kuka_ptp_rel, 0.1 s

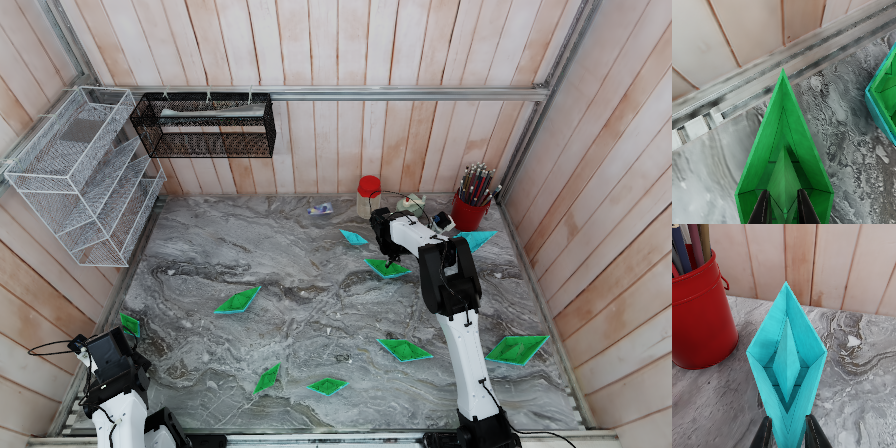R joints 17 142 111 -63 71 97, 487 -327 75, 25 -90 -35, -97 -25 -4, 21. L joints 33 38 15 -27 -18 -21, 152 464 61, 35 58 -73, 86 -51 1, 12. Camera -141 -28 901, 65 0 -76, -1 -100 -1

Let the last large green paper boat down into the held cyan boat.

R: PTP_REL {A1 1.45, A2 -5.29, A3 -6.09, A4 4.06, A5 -0.58, A6 -3.99}
R: GRIP(17.9)
L: PTP_REL {A1 -0.70, A2 -0.33, A3 1.88, A4 -2.50, A5 -0.02, A6 0.27}
L: GRIP(9.8)
